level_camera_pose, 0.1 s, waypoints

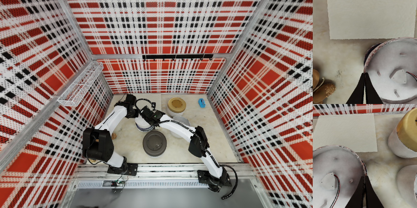R -26 661 416, 2 76 65, 100 1 -4, 4. L -187 662 425, 1 94 34, 100 0 -4, 3. Camera 796, 0 77 64, 100 1 0
R494665354502576565600501496004 L453665356501594534600500496003

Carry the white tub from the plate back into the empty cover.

R494663354502575566600500497000 L453663355502594535600500495000
